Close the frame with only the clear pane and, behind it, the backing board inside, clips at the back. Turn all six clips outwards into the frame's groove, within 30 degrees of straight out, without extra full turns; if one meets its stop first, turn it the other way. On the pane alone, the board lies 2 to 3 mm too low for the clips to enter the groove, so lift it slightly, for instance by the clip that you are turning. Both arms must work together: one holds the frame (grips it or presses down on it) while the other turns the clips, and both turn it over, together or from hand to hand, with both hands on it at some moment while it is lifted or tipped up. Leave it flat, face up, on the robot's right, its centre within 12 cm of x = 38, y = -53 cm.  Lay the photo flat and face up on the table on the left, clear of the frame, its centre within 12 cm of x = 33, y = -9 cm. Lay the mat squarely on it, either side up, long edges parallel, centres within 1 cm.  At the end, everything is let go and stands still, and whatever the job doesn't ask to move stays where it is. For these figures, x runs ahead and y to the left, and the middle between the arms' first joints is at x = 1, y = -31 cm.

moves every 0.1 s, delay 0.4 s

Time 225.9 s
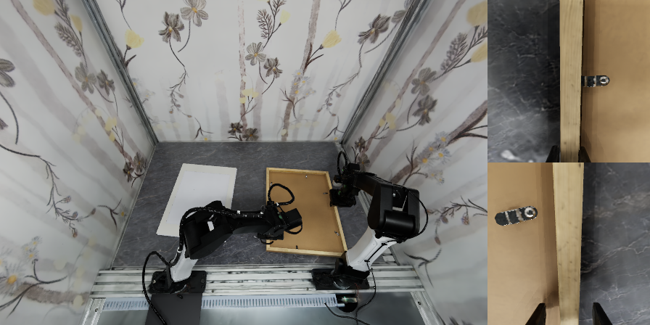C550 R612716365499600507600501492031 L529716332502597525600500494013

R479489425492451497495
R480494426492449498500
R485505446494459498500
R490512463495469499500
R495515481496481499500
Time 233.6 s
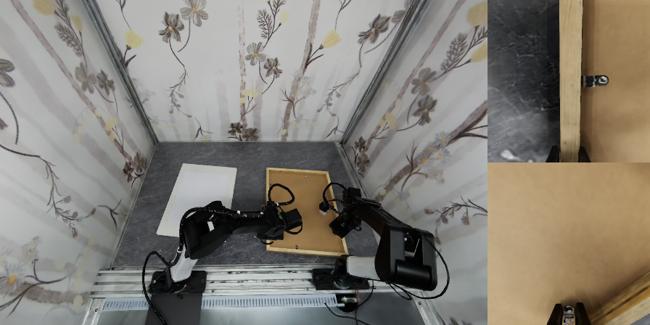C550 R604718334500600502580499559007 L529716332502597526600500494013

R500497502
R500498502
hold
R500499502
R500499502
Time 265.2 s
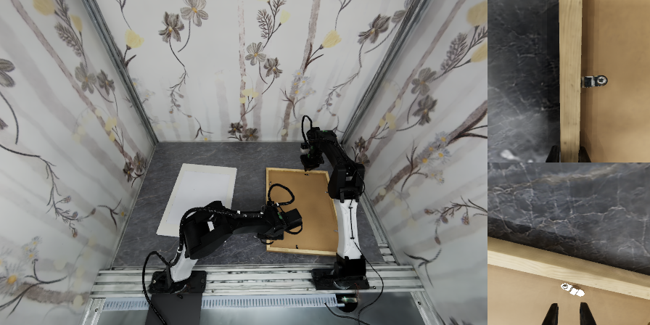C550 R586710413499600505599501511013 L529716332502597526600500494013

R503493492496577503504
R503492493496576502500
R502495492496573502500
R503495492496571502500
R503504491495554502500
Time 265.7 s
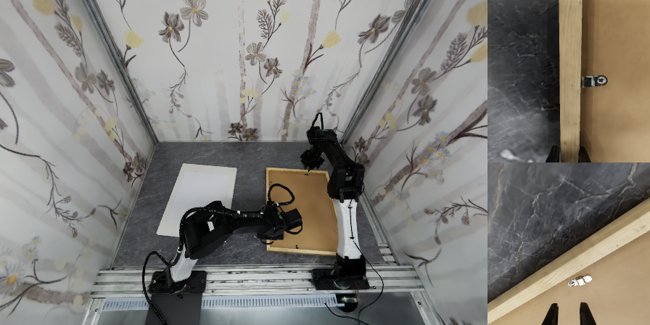C550 R586709413499600505568504427014 L529716332502597526600500494013

R503512491495539501500
R503515491495523501500
R503516491495513500500
R503507493497507500500
R503501494497504500500
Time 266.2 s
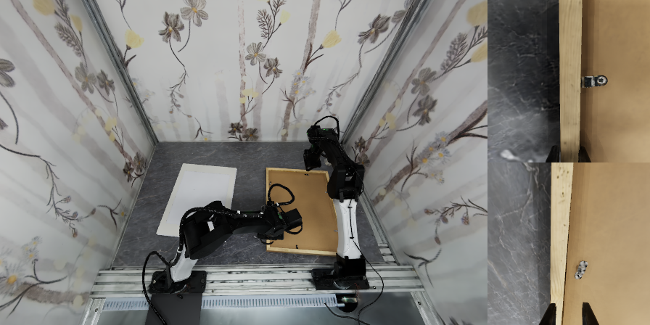C550 R586708413499600505496505400016 L529716332502597526600500494013

R504498493497503500500
R503496493497502500500
R503496493497501500500
R503496492496501500500
R502496491496500500500
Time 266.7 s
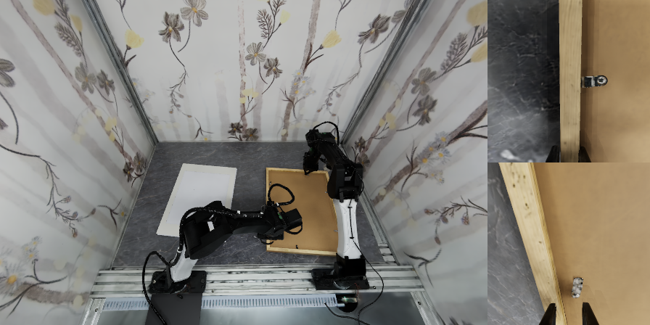C550 R586714413499600504481504402016 L529716332502597526600500494013

R501496493497500500500
R501496497
R501496500
R500496501
R500498501
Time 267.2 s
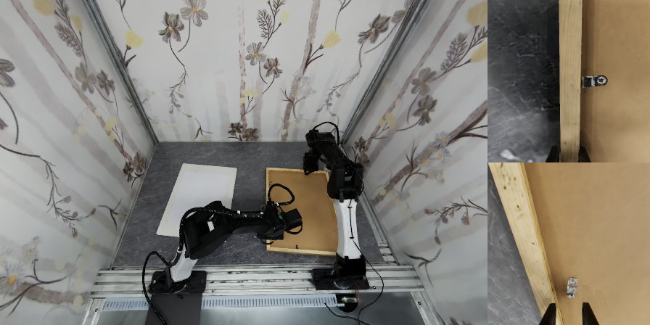C550 R586714411499600502481501402016 L529716332502597526600500494013

hold
hold
R500502501500505500500
R500505500500510500500
R500508500500511500500
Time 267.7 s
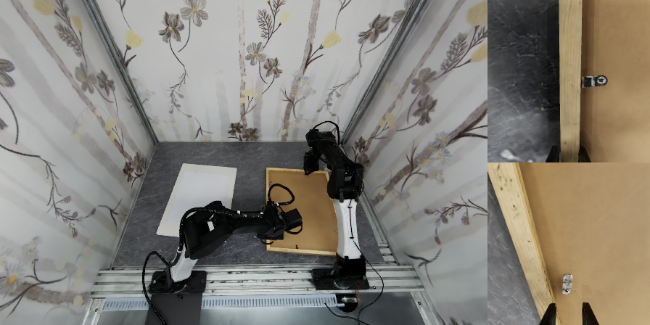C550 R586713411499600501481501402016 L529716332502597526600500494013

R500512500500509500500
R500512499500506500500
R500511499500503500500
R500509500
R500508501
R500509500
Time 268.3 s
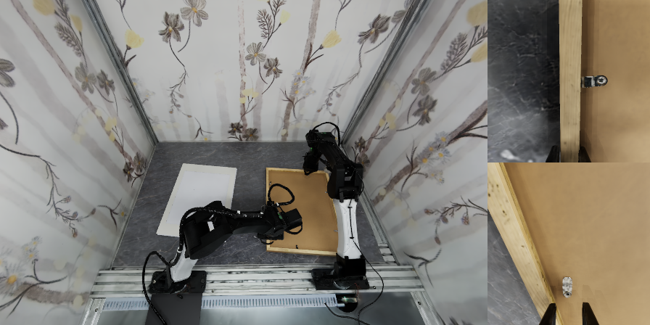C550 R586714411499600501473500404016 L529716332502597526600500494013

R500509500
R500509500
R500506500
R500506499
R500506499
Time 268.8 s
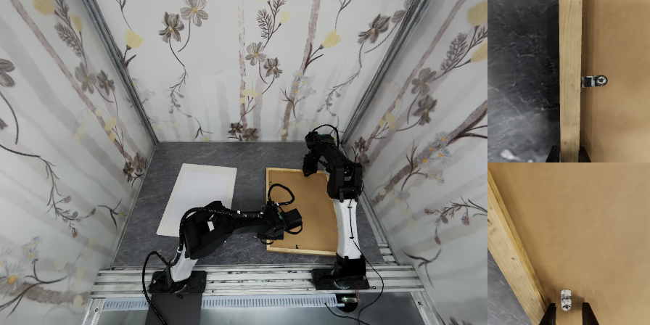C550 R586717411499600501471500404016 L529716332502597526600500494013

R500505499
R500504500
R500504499
R500504499
R500504499
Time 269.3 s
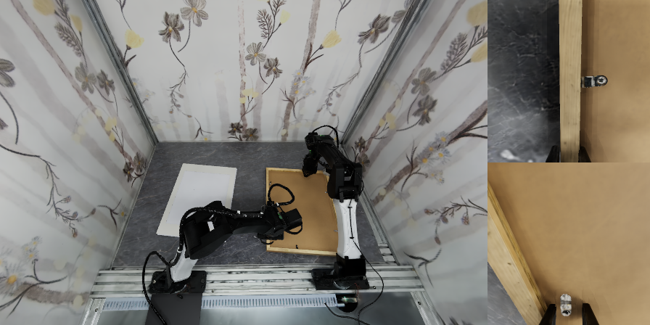C550 R586718411499600501471500404016 L529716332502597526600500494013

R500504500
R500504500
R500504499
R500504499
R500504499
R501502501499500500484
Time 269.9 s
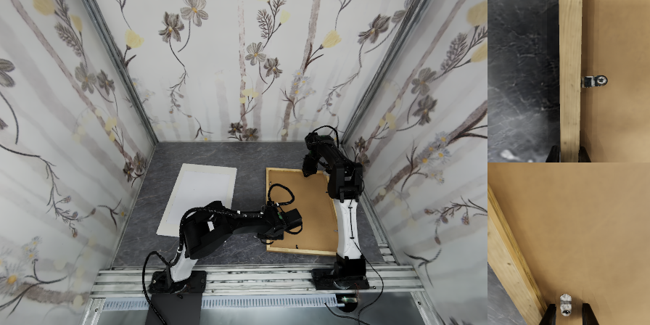C550 R586718411499600501471501404016 L529716332502597526600500494013

R501501503499500500484
R501501502499500499494
R501501502499500499494
R501499502499500499494
R501497502
R501496503500480499494
R501496504500460499494
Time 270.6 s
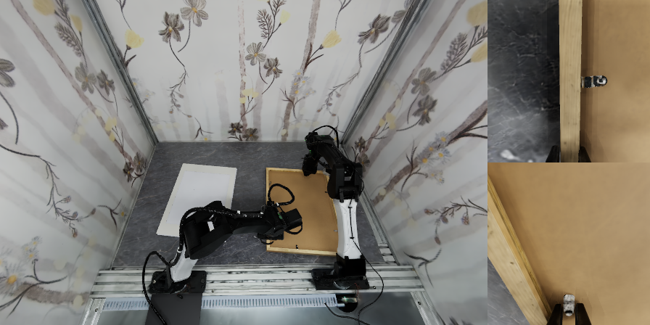C550 R586718411499600502471501404007 L529716332502597526600500494013

R501496504500444499494
R501496505500435498494
R501496505501450499494
R501496504501467499494
R501496504501482499494
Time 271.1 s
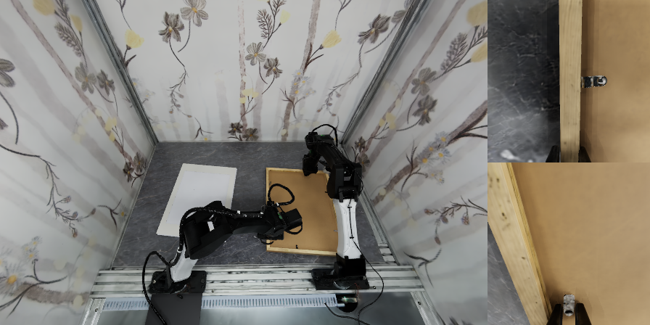C550 R586718412499600501489501401007 L529716332502597526600500494013

R501496504501490499494
R501496504501494499494
R501496504501495499494
R501496504502497499494
R501496504
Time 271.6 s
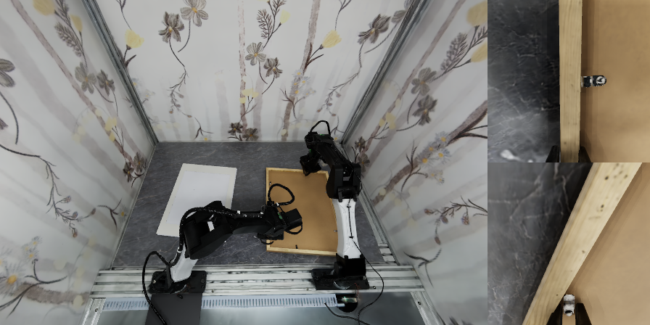C550 R586718412499600500534500406008 L529716332502597526600500494013

R501497504
R501497503
R501497502
R501497502
R501497502
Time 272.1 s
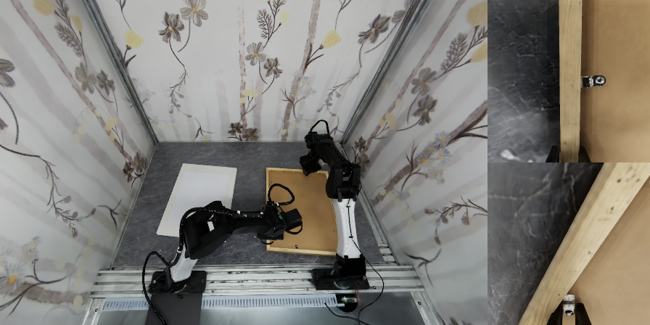C550 R586718412499600499538500408007 L529716332502597526600500494013

R501497502
R502497502
R502497502
R501497502
R501497502
R501497502
R502497502501494500494
R501497502501486500494
R501497502501483500494
R500497502501482500494
R500496502501482500494
R500496502501483500494
R499496502501483500494
R499496501501483500494
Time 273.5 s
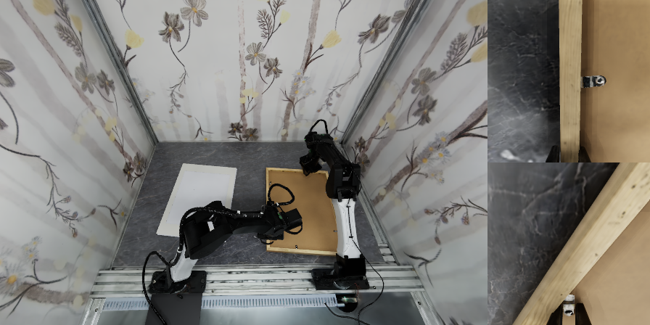C550 R586718412499600499547500412007 L529716332502597526600500494013

R500496501501480500494
R502496501501477500494
R501497501501462500494
R500498501501449500494
R499499500501440500494
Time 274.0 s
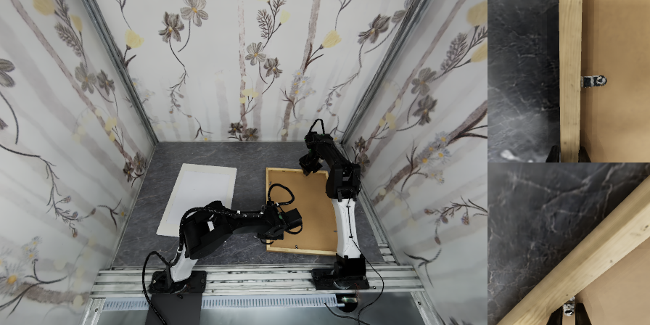C550 R587718412500600499562500421007 L529716332502597526600500494013

R499499500500435500494
R499499500500451500494
R499498500500469500494
R498500499500483501514
R498501499500491501509
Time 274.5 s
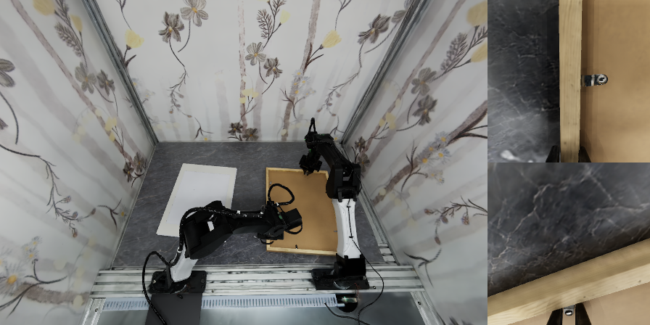C550 R587717412500600500591500459007 L529716332502597526600500494013

R498494499499495502507
R496486499500497503500
R495479499500515503500
R495476497499534504500
R494479496499554505500
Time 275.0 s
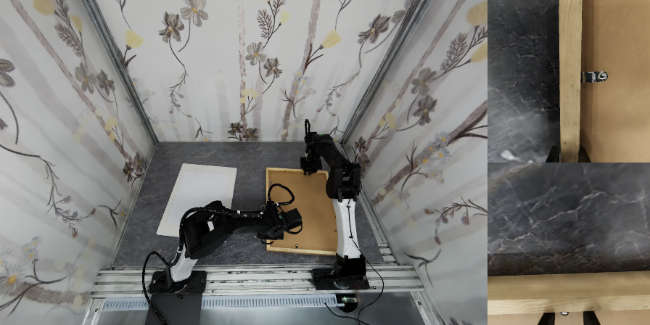C550 R588718412502600500600498490017 L529716332502597526600500494013

R494489491497567506500
R494501485494573507500
R494504485494575508500
R494504488495573507500
R494503489496571507500
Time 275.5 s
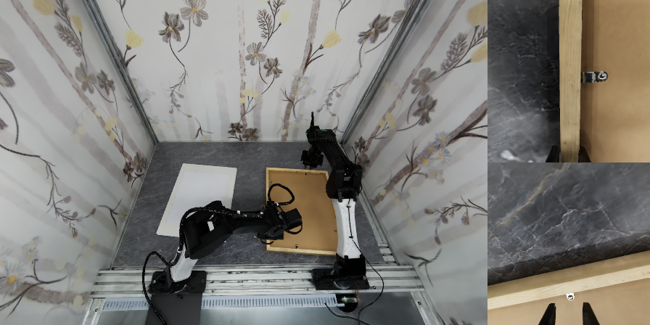C550 R588710416503600507592501461017 L529716332502597526600500494013

R494503490495551506500
R495503490495532505500
R494503491495517505500
R495505490495509505500
R495505490494505504500
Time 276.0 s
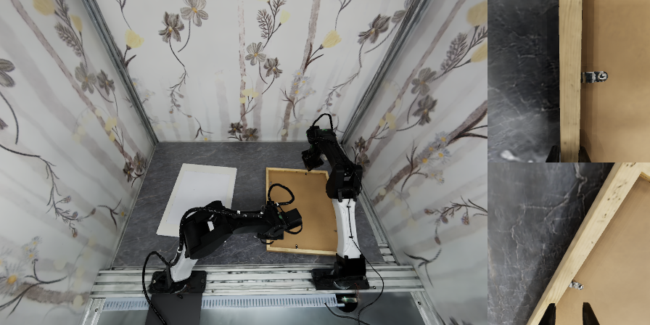C550 R588710415503600505531504405017 L529716332502597526600500494013

R495505490494502504500
R495505491495501504500
R496507492495500504500
R497508494496500503500
R498508496497500501500
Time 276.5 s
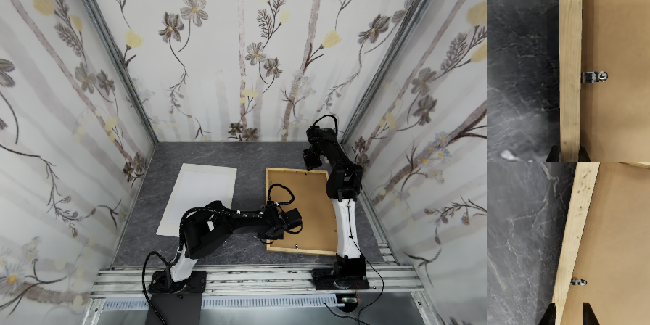C550 R588709415503600505511505401017 L529716332502597526600500494013

R499505498
hold
hold
hold
R488499497500492500500
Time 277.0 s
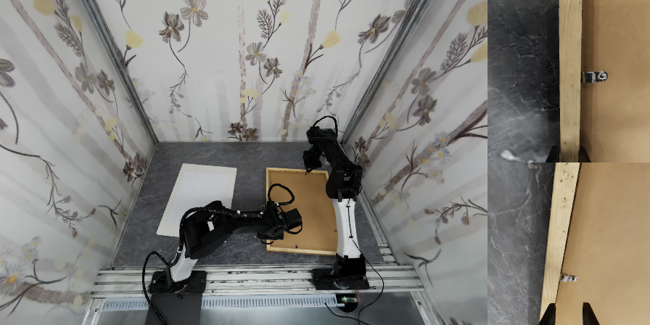C550 R586710413499600501510501400017 L529716332502597526600500494013

R478498494500486500500
R458495490501474500500
R440488488503463500500
R429479488505456501500
R428470491508454502500
R431468491508453503500
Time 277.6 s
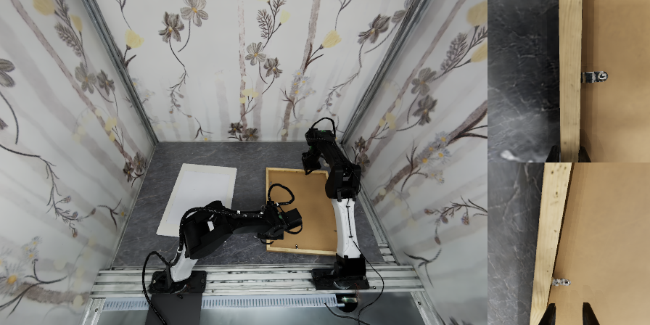C550 R584713410500600497515497401017 L529716332502597526600500494013

R433471489507453503500
R438475490506455502500
R441477491506458502500
R461491494504470501500
R481509496501480500500
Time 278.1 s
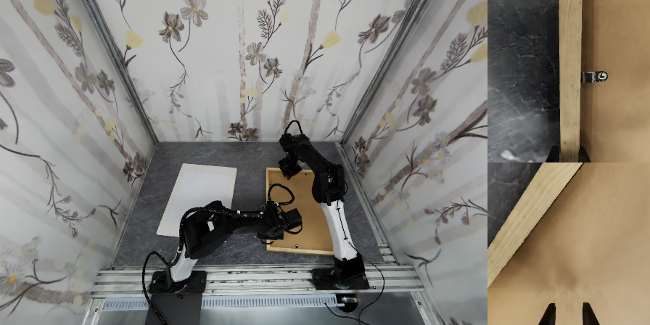C550 R556714402501600495564496423017 L529716332502597526600500494013

R495519498499489499500
R503520502499495499500
R501513505
R500507506
R500504505
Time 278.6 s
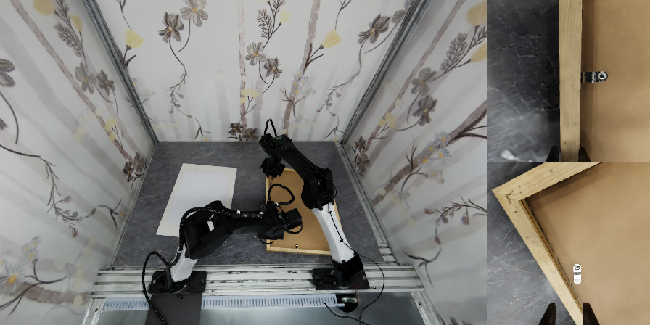C550 R537709397499600501590501456017 L529716332502597526600500494013

R500503504
R501503503
R501502503
R501502502
R501501502
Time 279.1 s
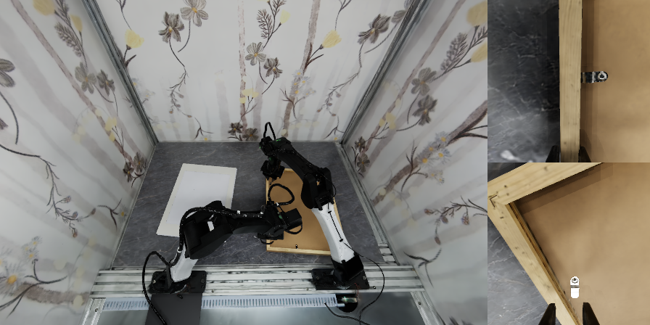C550 R537712398499600500591501458017 L529716332502597526600500494013

hold
hold
hold
hold
R503502500
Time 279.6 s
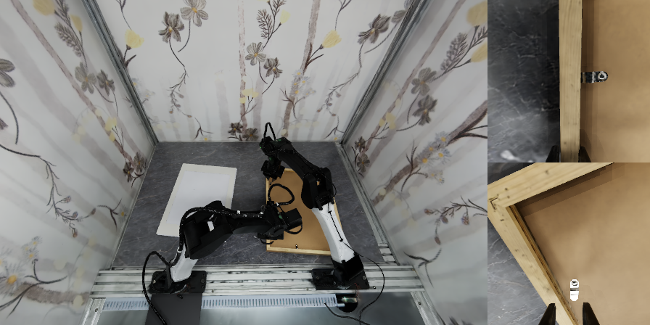C550 R537712398499600500591501459017 L529716332502597526600500494013

R505503501
R507502502500501500500
R507500503
R504498503
R501495502
R498491503
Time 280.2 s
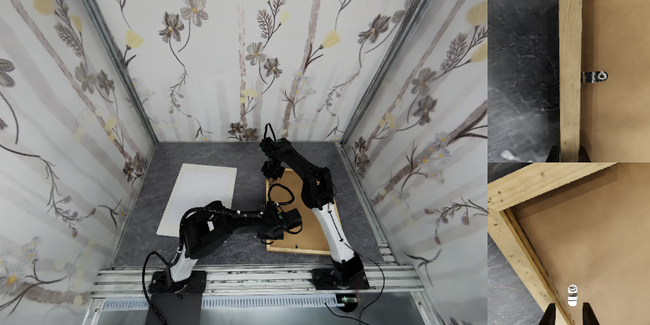C550 R538714398499600500591500459017 L529716332502597526600500494013

R498491502
R498491502
R498491502
R498492502
R498492502
